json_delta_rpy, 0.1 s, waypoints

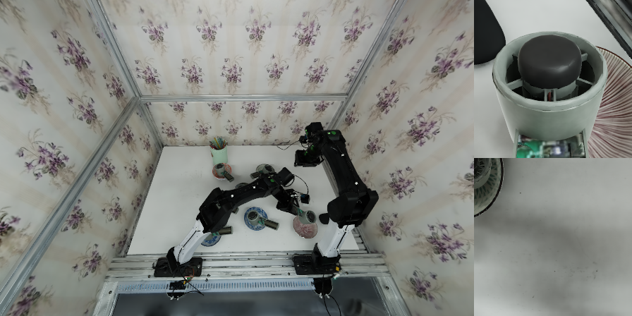R 385 -261 245, 24 9 -97, 0 -100 -10, 37. L 207 -228 135, -33 -69 -65, -89 46 -4, 36. Camera -122 58 896, 65 -2 -76, -2 -100 1

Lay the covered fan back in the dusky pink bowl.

{"right": {"position": {"x": -0.1, "y": 0.0, "z": 0.0}, "rotation": {"roll": 0.4, "pitch": 0.0, "yaw": 0.2}}, "left": {"position": {"x": -10.8, "y": 2.6, "z": -11.0}, "rotation": {"roll": 1.2, "pitch": 3.7, "yaw": -1.7}, "grip": 0.00}}
